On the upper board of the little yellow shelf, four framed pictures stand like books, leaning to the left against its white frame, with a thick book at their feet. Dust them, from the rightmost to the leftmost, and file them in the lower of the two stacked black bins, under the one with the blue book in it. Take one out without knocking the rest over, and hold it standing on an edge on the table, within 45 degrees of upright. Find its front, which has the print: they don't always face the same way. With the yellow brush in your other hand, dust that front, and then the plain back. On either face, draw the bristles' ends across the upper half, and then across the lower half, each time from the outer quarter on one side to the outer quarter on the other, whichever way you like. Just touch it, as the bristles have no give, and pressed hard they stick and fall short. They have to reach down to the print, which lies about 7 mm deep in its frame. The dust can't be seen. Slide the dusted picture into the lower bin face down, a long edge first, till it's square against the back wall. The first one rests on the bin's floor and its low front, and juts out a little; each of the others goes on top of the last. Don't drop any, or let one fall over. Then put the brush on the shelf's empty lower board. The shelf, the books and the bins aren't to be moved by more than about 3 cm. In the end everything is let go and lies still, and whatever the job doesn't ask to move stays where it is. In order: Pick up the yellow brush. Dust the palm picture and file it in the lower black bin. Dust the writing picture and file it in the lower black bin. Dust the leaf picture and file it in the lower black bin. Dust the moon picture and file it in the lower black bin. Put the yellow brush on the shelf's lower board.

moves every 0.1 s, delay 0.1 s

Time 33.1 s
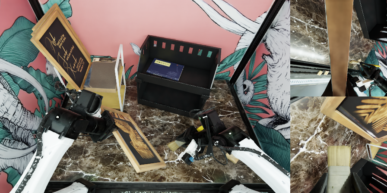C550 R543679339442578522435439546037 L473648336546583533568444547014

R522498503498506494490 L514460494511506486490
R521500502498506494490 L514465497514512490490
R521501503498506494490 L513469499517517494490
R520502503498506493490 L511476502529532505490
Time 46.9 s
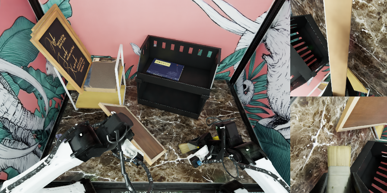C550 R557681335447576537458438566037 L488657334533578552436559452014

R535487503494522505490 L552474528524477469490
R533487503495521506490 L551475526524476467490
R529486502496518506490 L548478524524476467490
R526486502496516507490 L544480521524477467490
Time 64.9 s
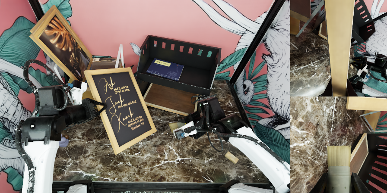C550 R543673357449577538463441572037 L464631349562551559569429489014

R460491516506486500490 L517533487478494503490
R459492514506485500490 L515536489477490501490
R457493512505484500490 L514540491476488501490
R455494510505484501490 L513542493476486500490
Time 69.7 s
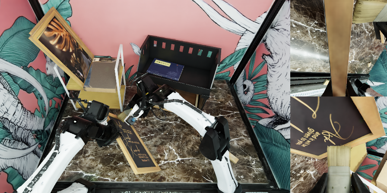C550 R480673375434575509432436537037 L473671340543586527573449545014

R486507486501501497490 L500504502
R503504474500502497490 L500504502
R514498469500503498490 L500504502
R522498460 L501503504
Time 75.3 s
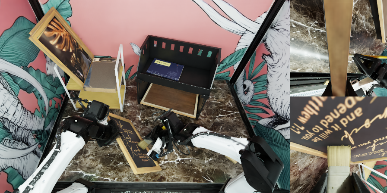C550 R508696346435574515432434533037 L473672340544586526573449545014

R526512450493498498490
R525512451493499498490
R523509460493499497490
R521507469493499497490
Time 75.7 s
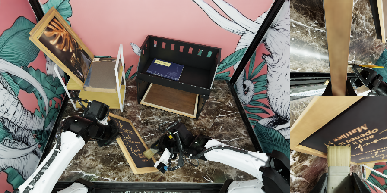C550 R515695335434573516433433532037 L473672340544586526574449545014

R520501485493499496490
R520495495494500497490
R518489502495500498490
R513486506
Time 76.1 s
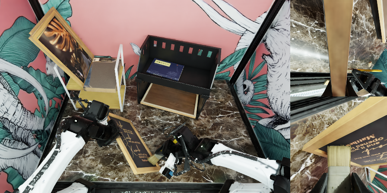C550 R520696330436576511431437535037 L473672340544586526574449545014

R507481504
R506482501
R505483500
R505483501
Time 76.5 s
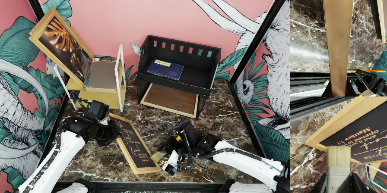C550 R522693331436576510431437536037 L473672340544586526574449545014

R505484502
R505484502
R505484502
R504487502
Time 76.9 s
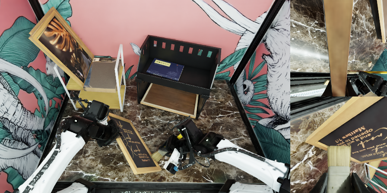C550 R523690332436576509431437536037 L473672340544586526574449545014

R503490501
R503492501
R502492501
R502492501
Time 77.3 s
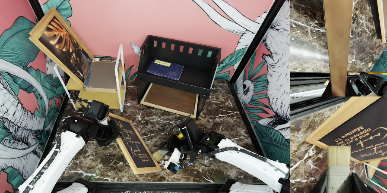C550 R524689332436577509430438536037 L473672340544586526574449545014

R501491502
R501492502
R500495501
hold
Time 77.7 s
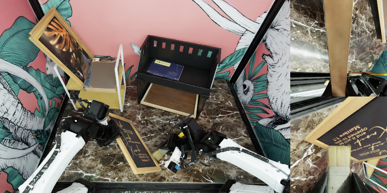C550 R524687332435576510431437535037 L473672340544586526574449545014

hold
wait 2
R506498503501501499490 L500491500
R512495506501503499490 L500481500
R520492511502505498490 L500468500
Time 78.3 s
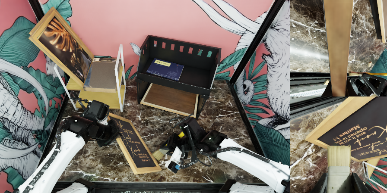C550 R525687333436576510431437536037 L473672341543586526574450545014

R524489513503506498490 L500455498
R528488513503507497490 L503447493503500496490
R530490512502507496490 L505445490504500493490
R532491511501508496490 L507450485504499490490
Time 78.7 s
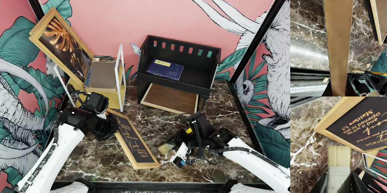C550 R532683337437576517434436539037 L472662342540588527574452547014

R532492511501508495490 L508453483503499488490
R531494508500508495490 L510453483505500485490
R529495507500508495490 L513449483508501482490
R528496505500508495490 L514448484512505482490
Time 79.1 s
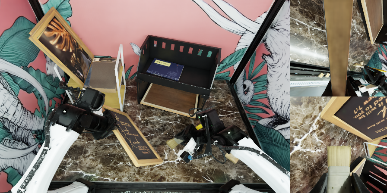C550 R542679342441577525437437545037 L472653340543585529569448550014

R528497504500508495490 L515449486515508482490
R526498504500508495490 L513455488518514487490
R525499504500508495490 L512459491521519491490
R523500503500508496490 L511464494532534501490
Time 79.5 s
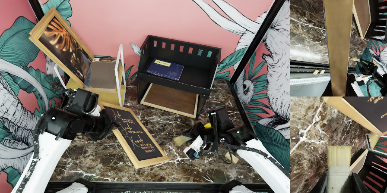C550 R550676343445578530440438550037 L474646337551579534566439544014

R523500503500508496490 L510468496543548510490
R521500503500507496490 L510471495551559517490
R519501504499507497490 L509471496555564521490
R516501504499506498490 L509472496558566523490
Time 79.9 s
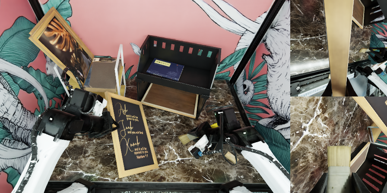C550 R556675344448578535443438554037 L474644337554577534583444498014

R514501504499506498490 L509472496559567523490
R510500503500504500490 L509472496559568524490
R507499504500503501490 L509473496560568524490
R503498505500502502490 L509473496560569524490
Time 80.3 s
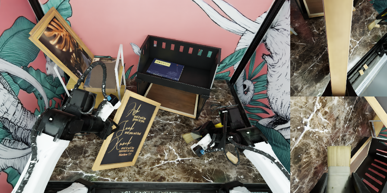C550 R560675345450578537446438558037 L474644337554578534570481431014

R499498505499500503490 L509473496560569524490
R493497507499498505490 L509473496560569525490
R490497509499497506490 L509473496560569524490
R483496511499494508490 L509473496560568524490
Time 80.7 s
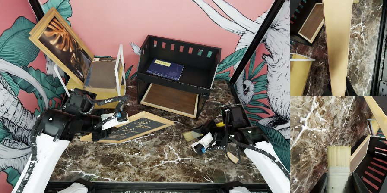C550 R560674346448577537449437558037 L474644337553578534513532406014

R478495514500493509490 L509473496560568524490
R470492517501490509490 L513479496551556520490
R464491519501489509490 L517485497542544515490
R457491519501488508490 L519495499532530510490
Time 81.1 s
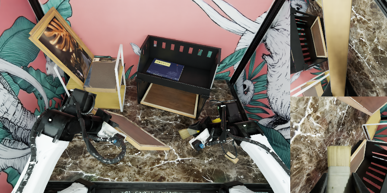C550 R554673350441574532449435556037 L475644336553578534452561437014

R455493519501489508490 L519503503525520507490
R455494518501490506490 L517508508520512503490
R455495518500491505490 L517509511517506500490
R454495518500492503490 L515508511514503498490
